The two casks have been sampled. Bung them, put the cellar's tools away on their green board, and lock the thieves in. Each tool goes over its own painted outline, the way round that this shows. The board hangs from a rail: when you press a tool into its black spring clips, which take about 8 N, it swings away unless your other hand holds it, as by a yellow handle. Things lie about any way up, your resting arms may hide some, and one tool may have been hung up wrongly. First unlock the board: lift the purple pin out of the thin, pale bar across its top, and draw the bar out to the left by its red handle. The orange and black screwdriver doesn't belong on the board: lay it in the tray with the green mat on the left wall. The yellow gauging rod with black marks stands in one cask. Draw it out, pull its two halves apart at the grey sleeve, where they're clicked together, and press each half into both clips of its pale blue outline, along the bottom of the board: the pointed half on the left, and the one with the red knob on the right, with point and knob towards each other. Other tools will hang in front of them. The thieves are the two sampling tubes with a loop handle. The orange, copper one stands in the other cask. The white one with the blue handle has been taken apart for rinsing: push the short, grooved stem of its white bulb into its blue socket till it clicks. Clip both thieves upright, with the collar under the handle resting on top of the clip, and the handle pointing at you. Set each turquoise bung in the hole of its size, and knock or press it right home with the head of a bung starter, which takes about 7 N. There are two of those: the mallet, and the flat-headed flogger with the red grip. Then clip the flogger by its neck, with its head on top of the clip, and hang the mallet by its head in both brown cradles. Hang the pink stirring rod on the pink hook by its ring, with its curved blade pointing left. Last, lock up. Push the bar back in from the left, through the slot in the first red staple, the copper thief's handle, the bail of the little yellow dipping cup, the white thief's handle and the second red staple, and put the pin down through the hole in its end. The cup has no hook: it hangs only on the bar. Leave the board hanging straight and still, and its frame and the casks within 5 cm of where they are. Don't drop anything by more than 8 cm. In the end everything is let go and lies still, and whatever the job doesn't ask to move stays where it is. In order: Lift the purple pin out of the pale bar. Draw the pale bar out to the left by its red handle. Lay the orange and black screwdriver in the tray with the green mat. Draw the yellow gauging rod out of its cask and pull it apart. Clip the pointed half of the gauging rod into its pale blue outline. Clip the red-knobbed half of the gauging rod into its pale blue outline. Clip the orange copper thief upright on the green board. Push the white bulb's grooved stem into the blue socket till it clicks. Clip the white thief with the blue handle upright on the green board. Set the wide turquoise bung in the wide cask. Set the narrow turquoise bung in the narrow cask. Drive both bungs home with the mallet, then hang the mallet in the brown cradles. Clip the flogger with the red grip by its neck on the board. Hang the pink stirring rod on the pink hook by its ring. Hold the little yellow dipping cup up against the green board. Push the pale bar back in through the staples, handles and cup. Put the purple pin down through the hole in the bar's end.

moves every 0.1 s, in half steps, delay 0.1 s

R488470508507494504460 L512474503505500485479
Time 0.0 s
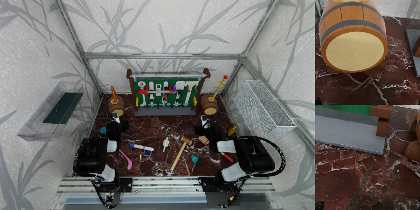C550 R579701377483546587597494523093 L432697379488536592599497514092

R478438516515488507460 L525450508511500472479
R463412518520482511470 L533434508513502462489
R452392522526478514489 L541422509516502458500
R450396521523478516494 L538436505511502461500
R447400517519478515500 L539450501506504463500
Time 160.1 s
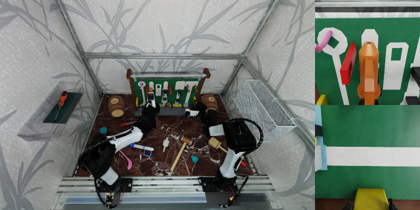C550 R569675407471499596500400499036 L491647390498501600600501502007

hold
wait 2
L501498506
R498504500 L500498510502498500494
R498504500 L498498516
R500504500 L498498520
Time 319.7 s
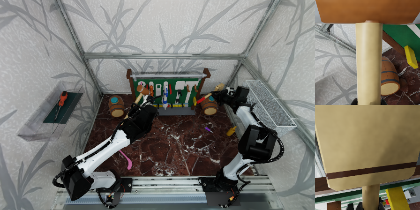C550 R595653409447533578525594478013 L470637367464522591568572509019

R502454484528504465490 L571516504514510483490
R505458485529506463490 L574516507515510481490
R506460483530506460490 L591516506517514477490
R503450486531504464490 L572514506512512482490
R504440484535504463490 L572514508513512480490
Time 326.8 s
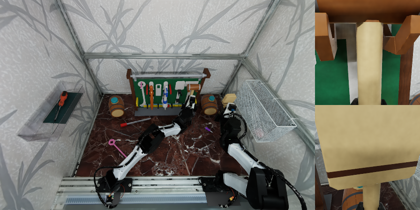C550 R605653378523500597597500477013 L559661407523476594597502477019

L497516505
L497514503
L497514503
L497514503
L497514503
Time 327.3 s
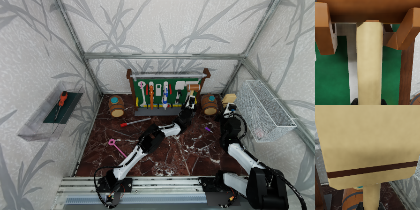C550 R605653378523500597597500477013 L559661407523475594597502477019

L499514504
L499514504
L500512502
L500510500
L500508500
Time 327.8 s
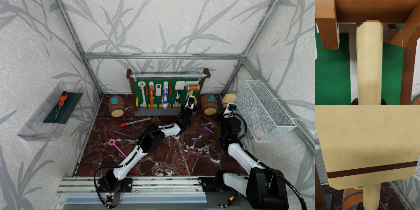C550 R605653378523500597597500477013 L559662408523475594597500476019

L500508500
L500508498
L500508498
L502508498
L502506498
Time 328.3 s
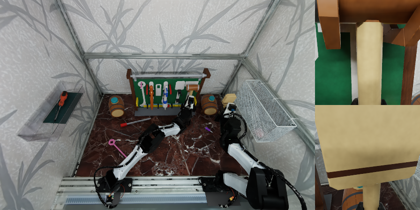C550 R605653378523500597597500477013 L558662408523474594597500476019

L502506498
L502506498498500502518
L502508498498500502518
L502506500498500502516
hold
L500494502
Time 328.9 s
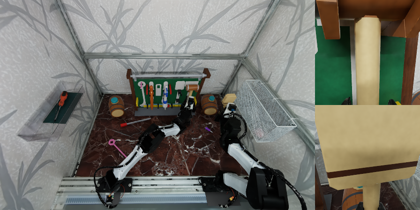C550 R605653378523500597597500477013 L558664408524475594597500476035

L500494500
L493468486506500493500
L484442472511500486500
L474418461515498479500
L468398443518498475500
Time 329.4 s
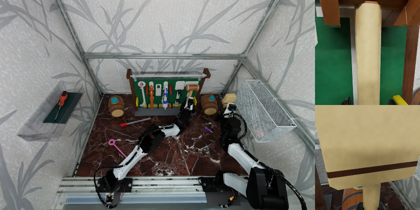C550 R605653378523500597597500477013 L557668407524477594597502476036

L465374428523498470500
L465380427521500470500
L468400433520498476500
L456424451514496485500
L442438466512494494500
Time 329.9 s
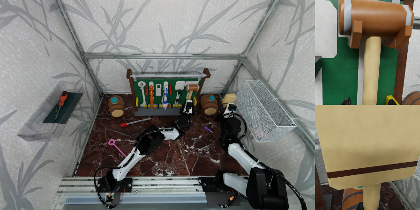C550 R605653378523500597597500477013 L555660397523471593597495475036

R483502504 L420440474508494500500
R463506508 L406430472510494502500
R459504507 L413422478512494501500
R451502509 L411420484512496501500
R442496509504506499490 L414430480512498503500
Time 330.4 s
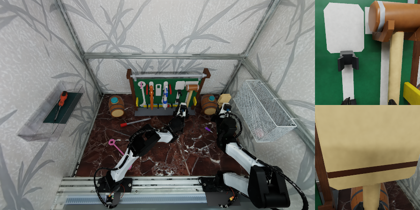C550 R598655379521502598598499479013 L542660392522475594597501478036

R431496513504506501490 L413444476509498506500
R429490513506508501490 L416454481506498510500
R434480512510510502490 L420464482501500515500
R434478510512510503490 L422476484498500518500
R459480507510510502490 L445478488498500516500
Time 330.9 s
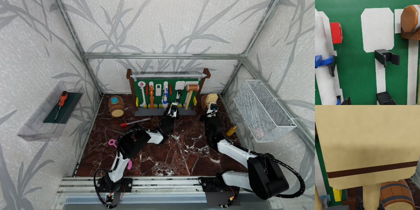C550 R578658382518503598598498482013 L524660389522480596597510480036

R460484505509512504490 L445476488501502515500
R450488503507510504490 L442478485501502515500
R430494502505508503490 L424478481499500514500
R448496503503506503490 L440466486502500509500
R452498502503508503490 L446464486505500507500
